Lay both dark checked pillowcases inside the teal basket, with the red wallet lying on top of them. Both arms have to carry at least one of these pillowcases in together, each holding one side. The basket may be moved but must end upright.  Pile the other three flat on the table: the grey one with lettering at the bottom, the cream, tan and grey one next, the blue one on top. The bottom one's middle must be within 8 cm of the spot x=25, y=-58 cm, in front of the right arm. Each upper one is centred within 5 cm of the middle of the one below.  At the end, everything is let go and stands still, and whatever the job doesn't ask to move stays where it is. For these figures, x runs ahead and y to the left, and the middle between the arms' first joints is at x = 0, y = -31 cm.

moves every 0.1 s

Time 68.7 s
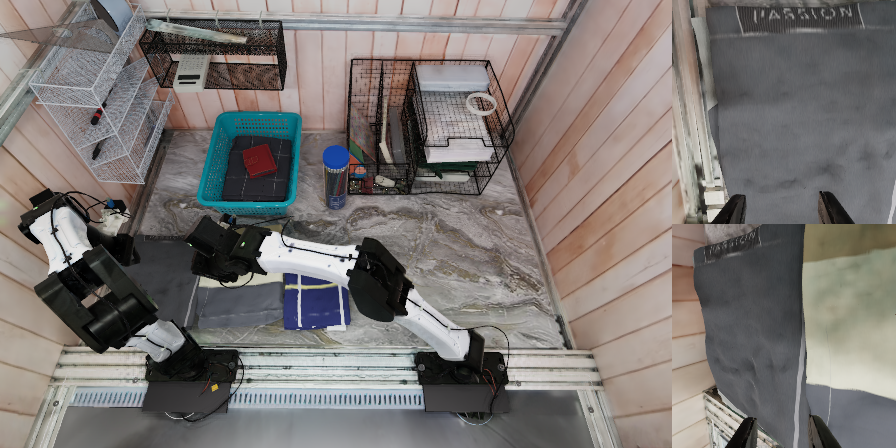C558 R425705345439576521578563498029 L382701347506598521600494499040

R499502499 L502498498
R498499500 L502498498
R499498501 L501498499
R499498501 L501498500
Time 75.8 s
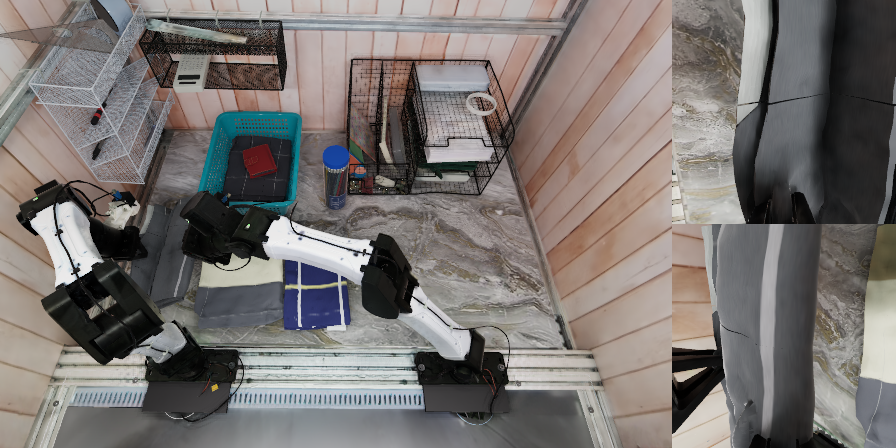C558 R425686348430568520570572501009 L397691346519596523598482497009

R572500503501501479492 L569489503501496493492
R571505503501501479492 L567495504501494493492
R572506505502501479492 L565497506500493494492
R572503507502501479492 L563497508500492495492
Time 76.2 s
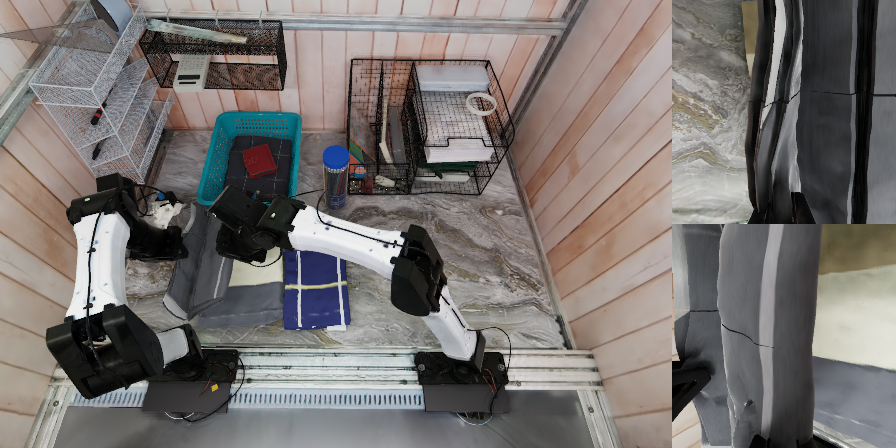C558 R446688347445581518583556500009 L421690345525595520597476493009

R573500509503501480492 L561498510500491497492
R574500510504501480492 L558499512500490498492
R576501509504501481492 L557501512499489499492
R577500510504502482492 L556500513499488500492
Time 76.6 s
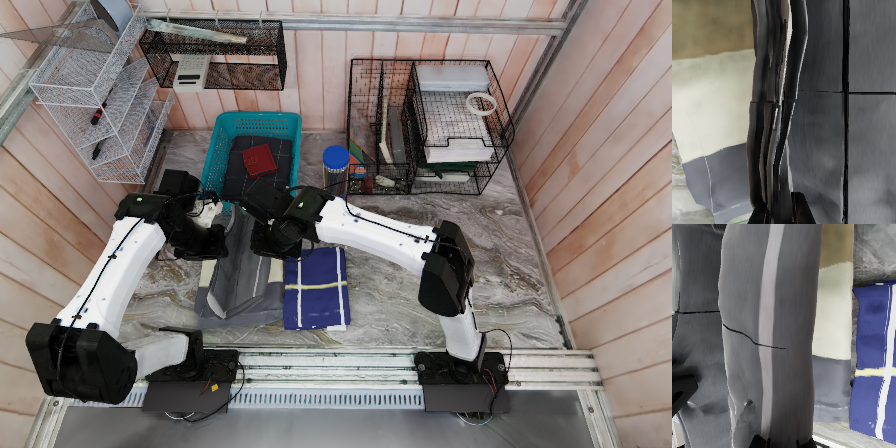C558 R467688348459589518591542501009 L443691346527595518596474492009

R579499510504502486492 L558500514500488501492
R580498511505502489492 L559498515501489502492
R581498512505502492492 L561493516503489501492
R578497514505502494492 L562489517504489500492
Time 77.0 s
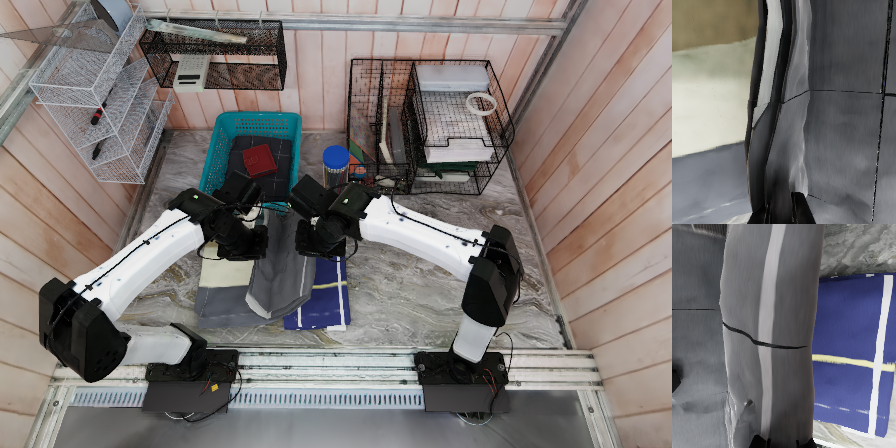C558 R492689348468593518594533500009 L464693347523596517597477494009

R575498514505501494492 L563489517503490500492
R572500512504500495492 L564490515503491500492
R571501510503500494492 L565492513502492500492
R571502507503499494492 L565493511502493500492
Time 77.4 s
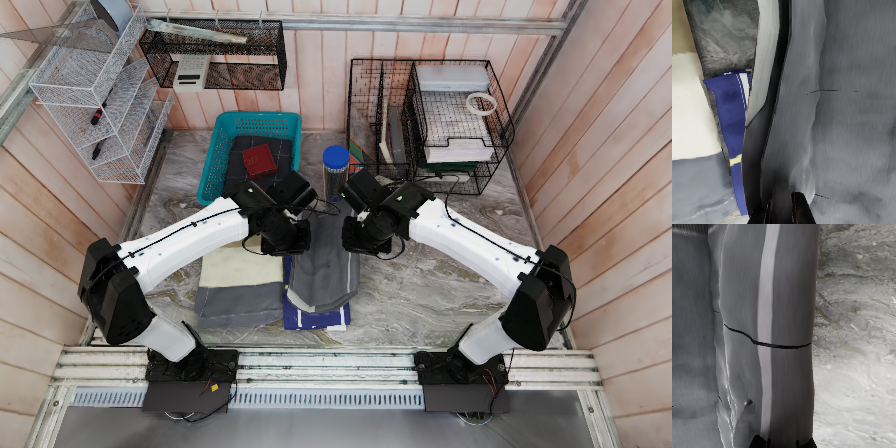C558 R515689351471593521596530499009 L485692350521596519598479497009

R571502507502499494492 L565493510502494500492
R571502505502498494492 L566493509501495500492
R570505505501498494492 L564496507501495501492
R568507503501497494492 L563498505500496501492
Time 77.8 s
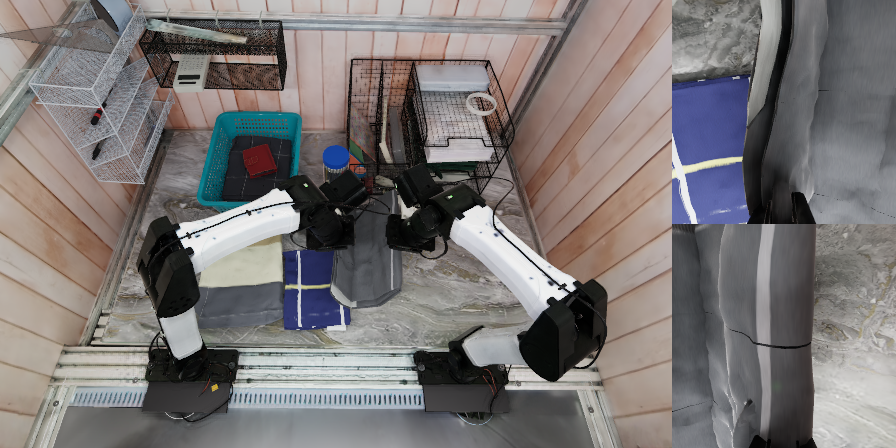C558 R539690353476594524597526496009 L509692352523595521597478497009

R563516502499496495492 L557508503500496502492
R559522501499495496492 L553515503500496503492
R554531501497494497492 L550524502499496503492
R551536502497493498492 L550528503500497503492
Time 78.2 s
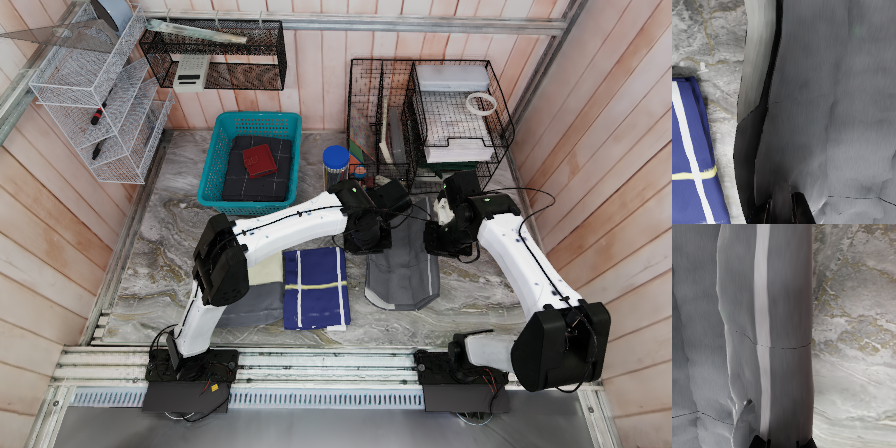C558 R561698353481596521598521493009 L528698352520596519598480498009

R544536504499493499492 L544530504501497502492
R539537505500493499492 L538531505502497502492
R529537505501493498492 L526532505502496503492
R523538506501494498492 L518532506503497504492
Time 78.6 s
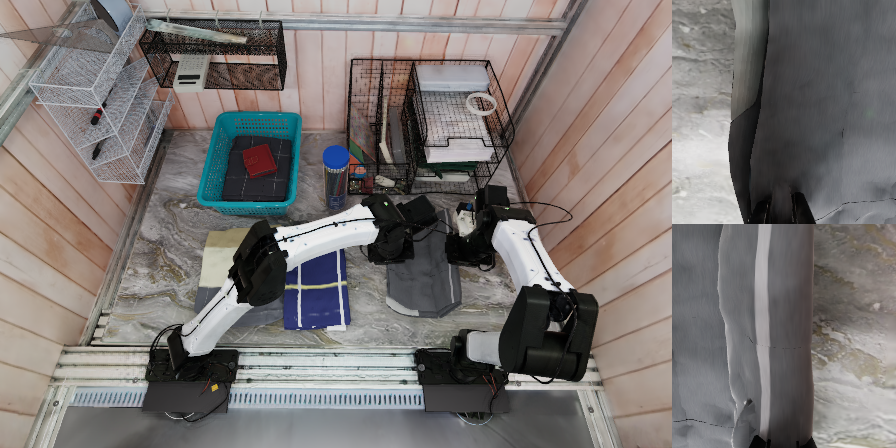C558 R574710353482596519598519495009 L539710352518597517598482499009

R517536505501495498492 L508531506503497504492
R515533505501496497492 L503529507504497503492
R513528505501497496492 L498524507504497503492
R511526504501498496492 L493524507504497504492
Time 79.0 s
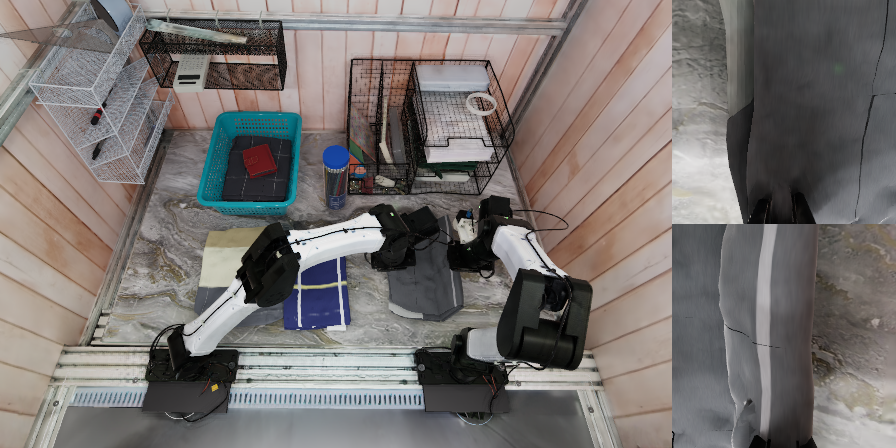C558 R577718354481596521598519500009 L541718352516597518599484499009

R511526501499500495492 L494521506503498504492
R510526500498501495492 L495518504502499504492
R509522498497501495492 L497512503502499503492
R508521498496501496492 L497511502502499503492
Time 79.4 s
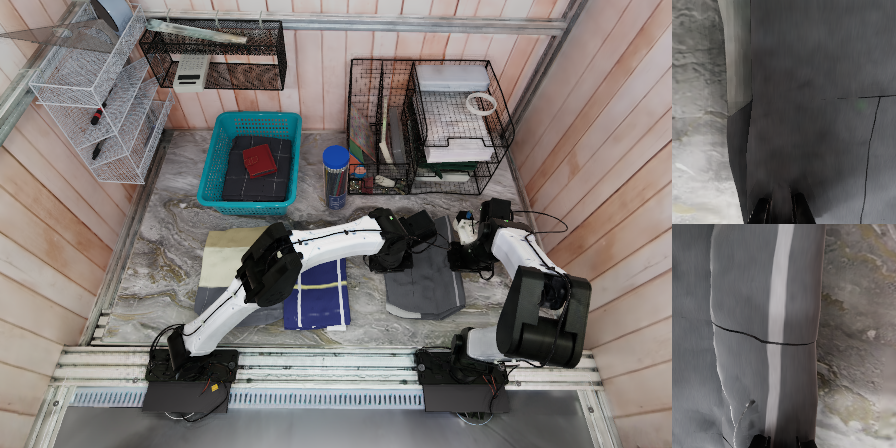C558 R578720355481595524598519502009 L539722353514597520599486500009

R508520497496502496492 L497510502501499503492
R508520496495502495492 L497508502
R508519495495502495491 L498508501
R508519495495502495491 L498508501
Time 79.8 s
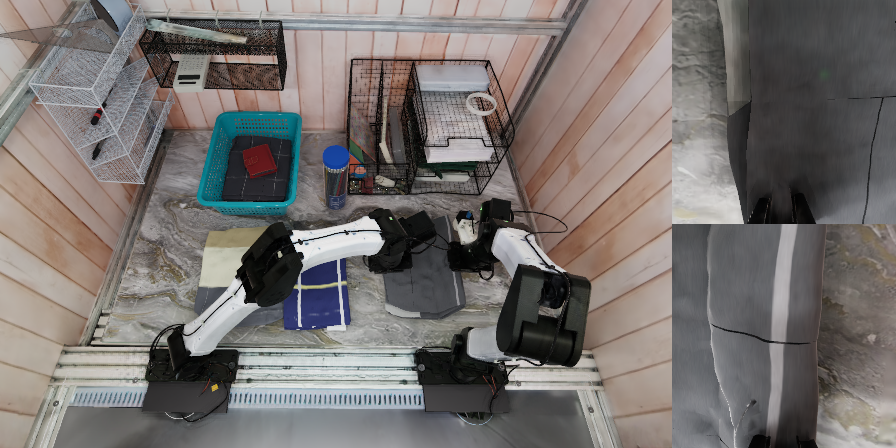C558 R578720355481595524598519502009 L539723353513597520599486500009

R509519494495502495491 L498507501
R508518494495502495491 L499505501
R508518494494502495491
R508518493494502495491
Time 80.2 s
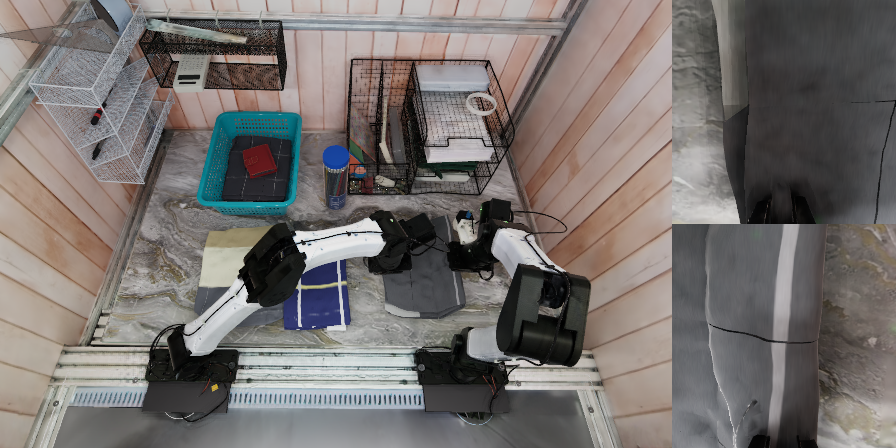C558 R578721356481595525598519502010 L539725354512597520599488501009

R509518493494502495491 L501497500
R509517492494502495491 L501497500
R509517492494502495491 L501497500
R508517492493502495491 L501497500
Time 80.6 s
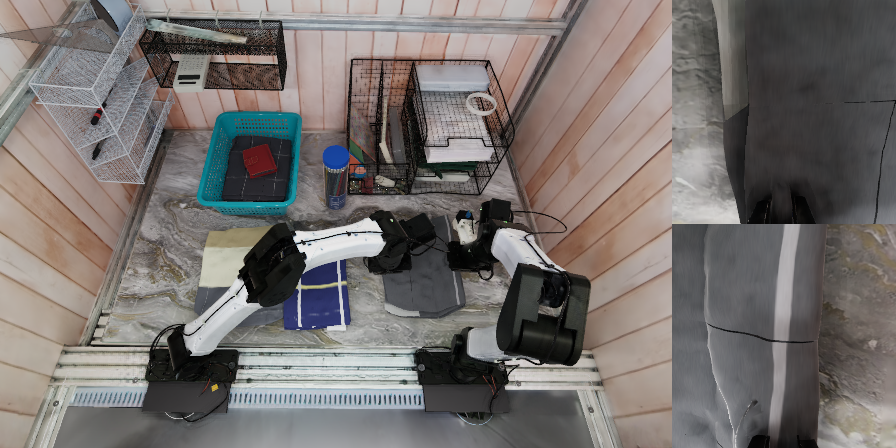C558 R578721356481595525598519502010 L539725354511597521599488501009

R508517492493502495491 L502497500
R508517491493502495491 L502498500
R509516491493502495491 L502499500
R508516491493502495491
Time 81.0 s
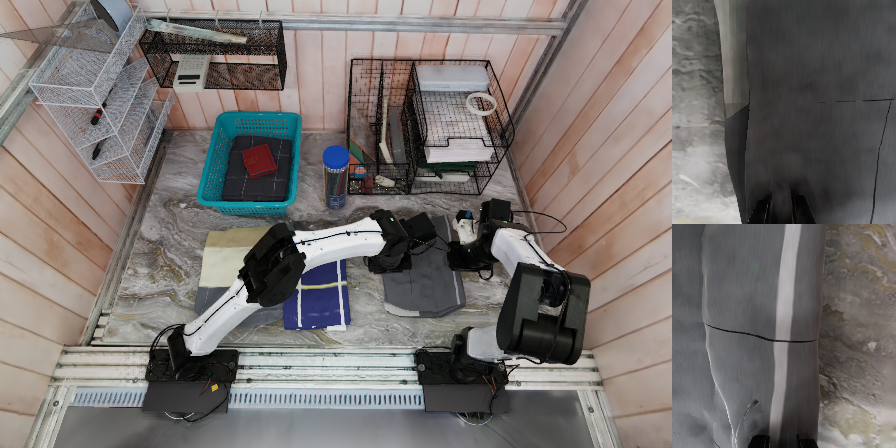C558 R578721356481595525598519502010 L538724354511597521599488501009

R508516491493502495491
R508516490493502495491
R508516490493502495491
R508516490493502495491
R508516490493502495491
R508516490493502495491
R508515490493502495491
R507515490493502495491
R507515490493502495525 L501499499500501499526
R507515490493502495525 L501497499500501499526
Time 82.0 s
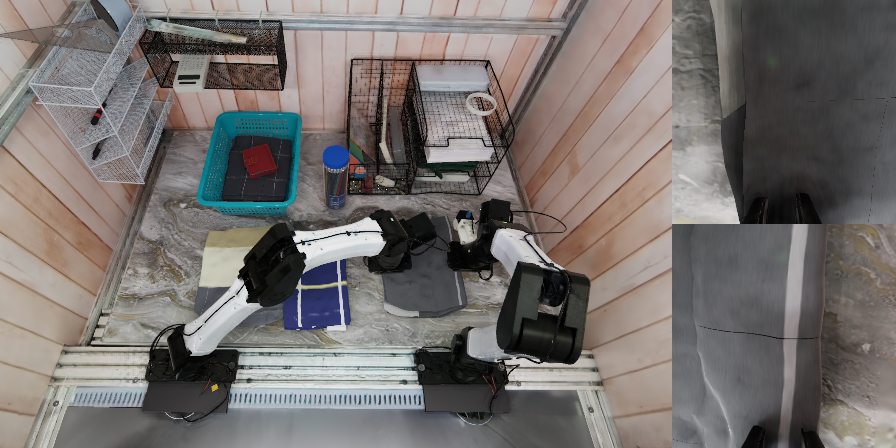C558 R579721357482595526598518502015 L538724354511597521599488501014

R508505493495502496519 L501491500501500499520
R504488500499502498500 L500484502
R501468504502501500500 L499467503502500497500
R499454506504500501500 L498451505503500496500
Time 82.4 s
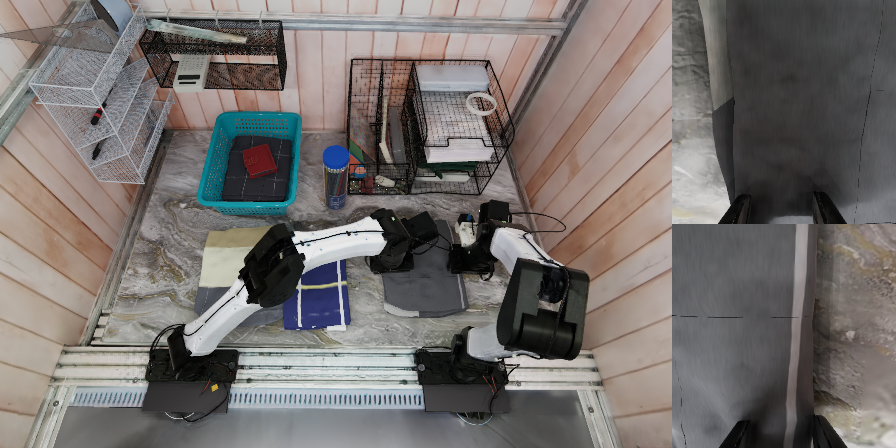C558 R582721356488597523599512500034 L540722353513597521599487500033

R488451503503500502500 L483447502502499497500
R475457496 L469442500502499497500
R455471487496500504500 L449446498503499496500
R441480484494500505500 L437455497503498496500
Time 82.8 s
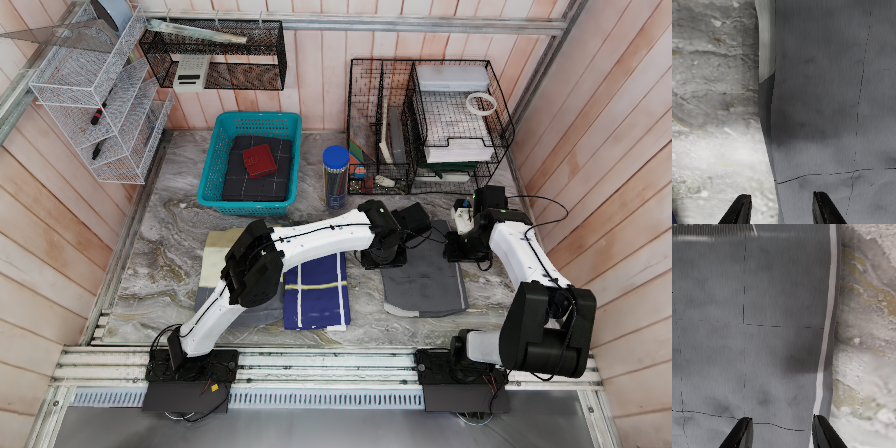C558 R573710357488596526599511505034 L530710350513597520599487500033

R436487483493502504500 L431467501503498496500
R437490485493505503500 L436475505504498495500
R438486490495507503500 L438480504504499495500
R438484494496508502500 L438481502504499495500
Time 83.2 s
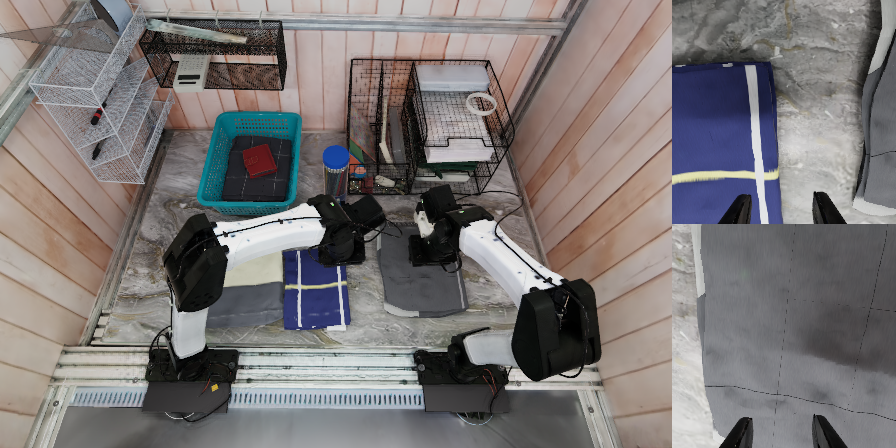C558 R551709353485597520599514510034 L507706350512597520599487503033

R438482496498509502500 L438480500505499495500
R438481496498508502500 L437480500505500495500
R439484496498508502500 L436484499505500496500
R440487497498508502500 L436488499504500497500
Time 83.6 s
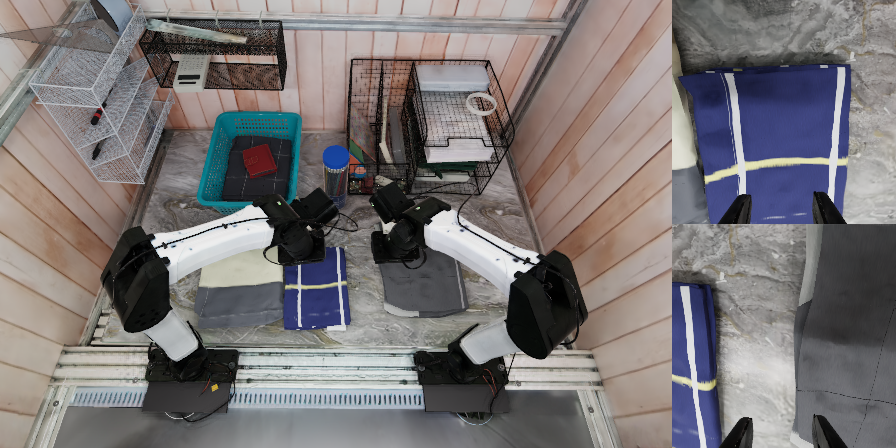C558 R529705353484597519598515510034 L486702349514597522599485505033

R439494496498507501500 L436497498503501498500
R438499496499507501500 L436503498503501498500
R437504497499506501500 L435508497503502499500
R436506499500505502500 L437510497504502499500
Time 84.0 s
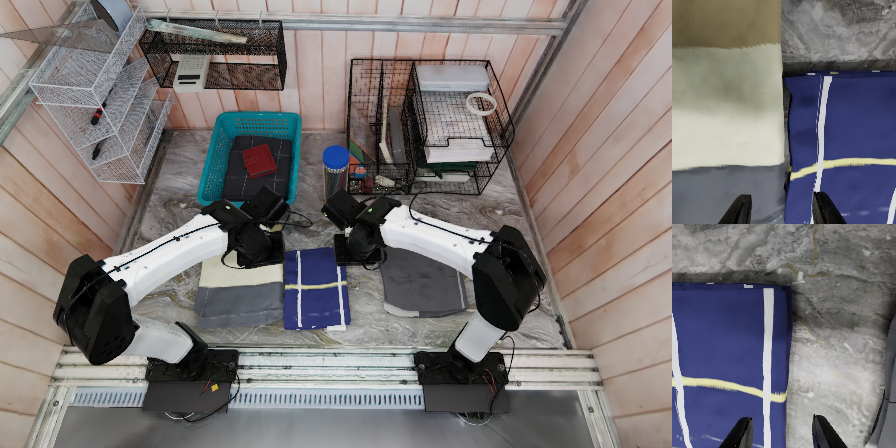C558 R509708352485597517599513509034 L463704349513597522598485509033

R434505501501505503500 L438510497504503499500
R432505501501504503500 L439511497504504499500
R431505500501504503500 L439512497504505499500
R432506499501503503500 L440513497503506499500
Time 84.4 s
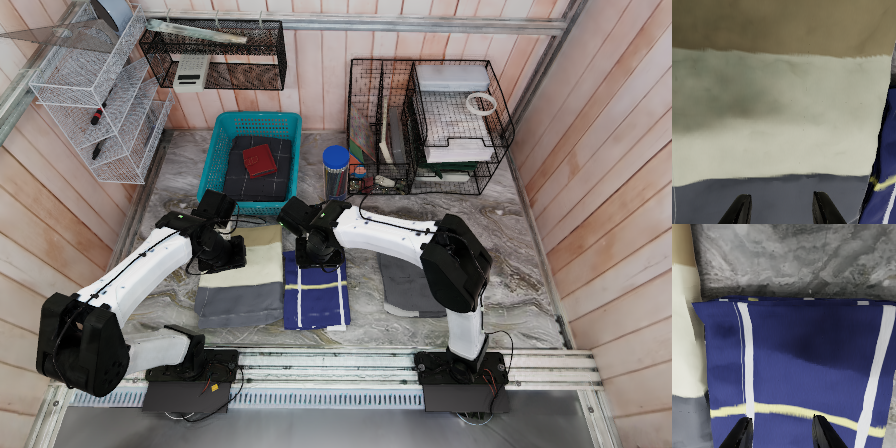C558 R487712353484597518598515509034 L441709348512597522598485514033

R437506498500503502500 L444515495502507499500
R442507497 L448516495501508499500
R458505496 L462512495502509499500
R473503495498502498500 L474509497503509500500
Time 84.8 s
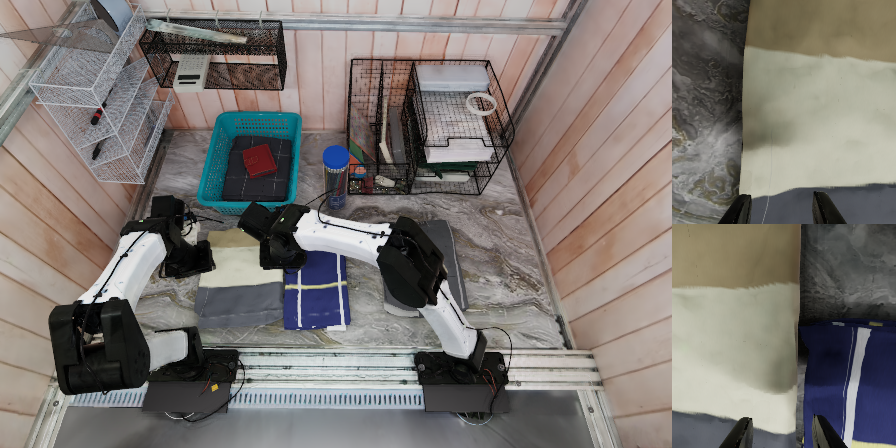C558 R467716354480596520598518509034 L423713347513597520598484515033

R491501494498502497500 L489505499503508500500
R498498495498502497500 L497502500503506499500
R502498495499502498500 L499501500503504499500
R501498495 L499501500503502499500
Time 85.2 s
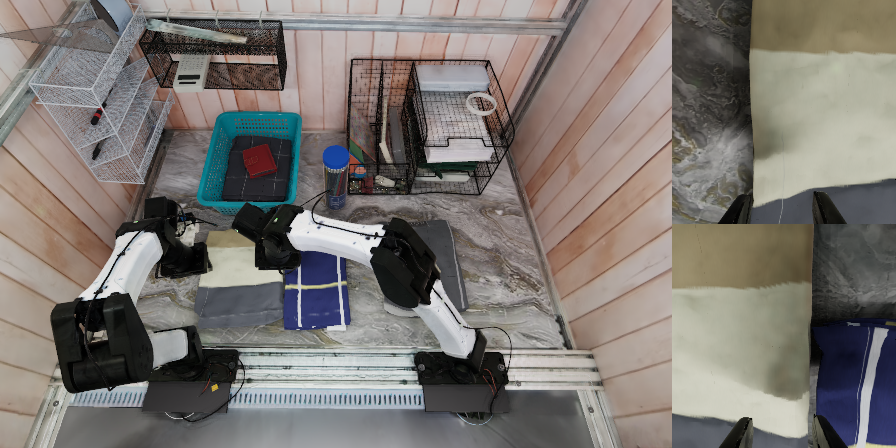C558 R466716354481596519598518508034 L422714347514597519598484509033

R501498495
R500498495
R500498495
R500498497
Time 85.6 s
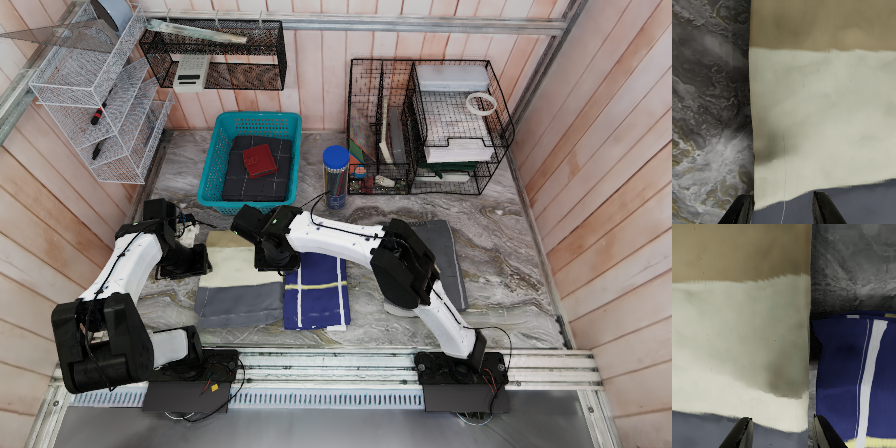C558 R466716353482597519598517507034 L422715347515597520598483508033

L500498501
hold
hold
hold
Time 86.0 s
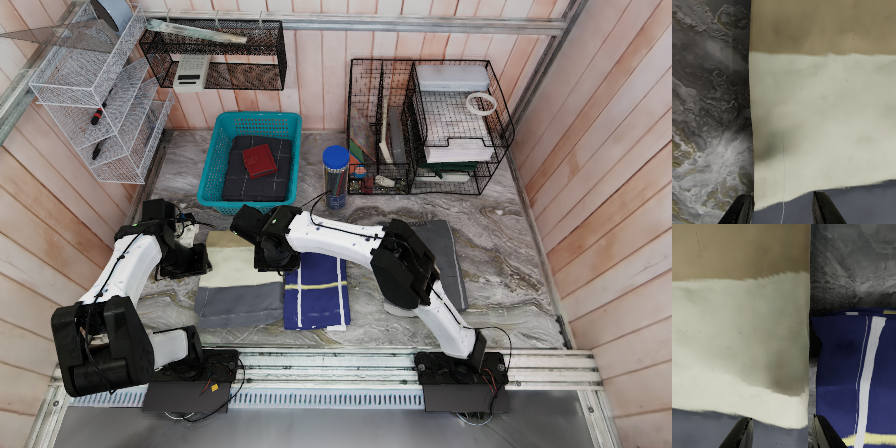C558 R466715352482597519598517507034 L422714347515596522598483508033

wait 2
R498507501 L501507500
R497513502 L501513500
R495523502500500500494 L502523500
R494531503500500500494 L502529503500499500500
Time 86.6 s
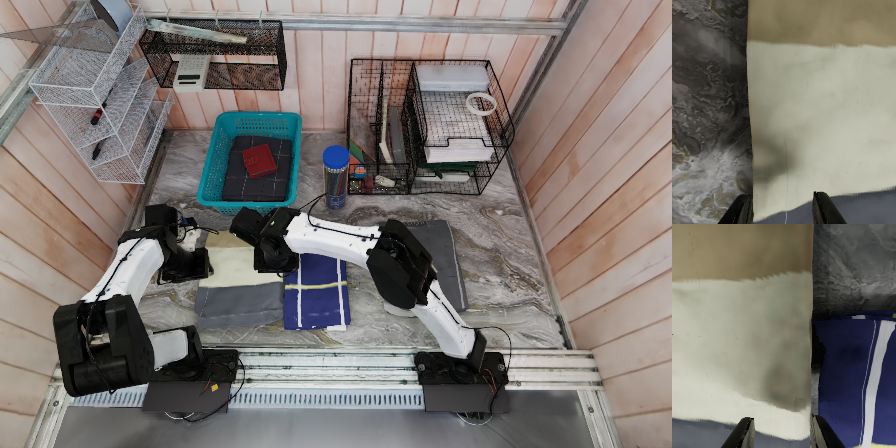C558 R465719353483597519598516507030 L422719346515597521598483508033

R496531502 L501528504
R499530501 L500523506
R500523501 L499515508
R499518501 L499511508
